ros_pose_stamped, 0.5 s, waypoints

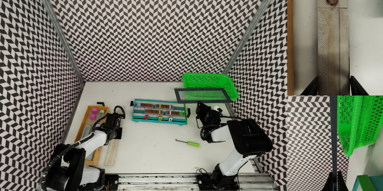R 418 -280 143, 99 2 -11, -11 0 -99, 5. L 271 245 36, 47 -4 -88, -10 -100 0, 46. Camera -129 80 883, 63 -1 -77, -1 -100 1
right_pose: {position: {x: 0.4185, y: -0.2801, z: 0.1430}, orientation: {x: -0.532, y: 0.523, z: -0.467, w: 0.474}}
right_gripper: {position: 0.0050}
left_pose: {position: {x: 0.2707, y: 0.2449, z: 0.0363}, orientation: {x: 0.969, y: -0.048, z: 0.241, w: 0.011}}
left_gripper: {position: 0.0464}

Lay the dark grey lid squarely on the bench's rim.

right_pose: {position: {x: 0.3488, y: -0.1208, z: 0.2068}, orientation: {x: -0.493, y: 0.522, z: -0.506, w: 0.478}}
right_gripper: {position: 0.0000}
left_pose: {position: {x: 0.2705, y: 0.2448, z: 0.0362}, orientation: {x: 0.969, y: -0.048, z: 0.240, w: 0.011}}
left_gripper: {position: 0.0347}
